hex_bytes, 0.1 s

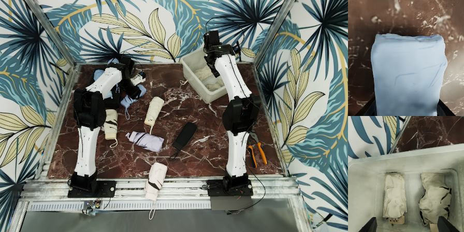R 222 679 644, 32 79 53, 49 34 -80, 70. L -216 859 591, 11 98 13, 75 0 -66, 64. Camera 881, 1 88 47, 100 -1 0

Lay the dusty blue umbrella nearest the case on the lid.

80080080080080080042F800800800800800800535
